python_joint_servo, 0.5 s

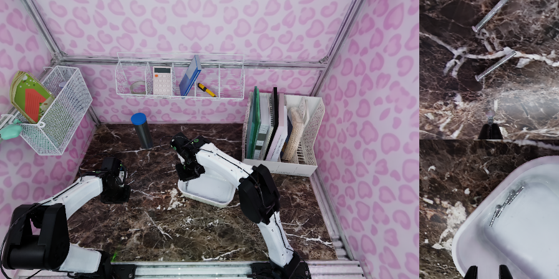R joints 44 124 110 -64 -5 21, 328 34 105, 8 21 -97, 40 -90 -16, 18. L joints -2 85 46 -40 -2 -1, 268 304 40, 18 3 -98, 1 -100 -3, 2. Camera -107 -46 876, 64 -1 -77, -1 -100 1
right.servo_j([0.765, 2.168, 1.927, -1.123, -0.089, 0.375])
right.gripper.move(0.018)
left.servo_j([-0.032, 1.479, 0.801, -0.701, -0.039, -0.024])
left.gripper.move(0.002)

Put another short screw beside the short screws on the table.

right.servo_j([0.774, 2.191, 1.935, -1.115, -0.095, 0.376])
right.gripper.move(0.019)
left.servo_j([-0.032, 1.468, 0.788, -0.695, -0.025, -0.016])
left.gripper.move(0.000)
